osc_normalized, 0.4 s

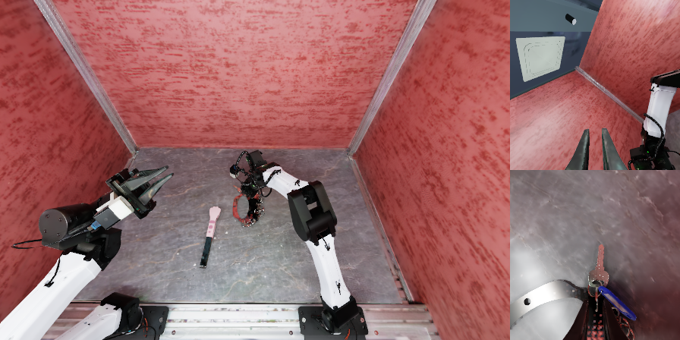R 466 -24 24, 24 41 -88, 86 -51 -1, 12. L 216 123 457, 31 -86 41, -42 -51 -75, 11. Camera -53 -61 798, 64 -1 -77, 0 -100 1

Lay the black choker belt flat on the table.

[-0.103, -0.146, 0.395, 0.000, -0.001, 0.000, 0.73, 0.000, 0.000, 0.000, 0.000, 0.000, 0.000, 0.75]
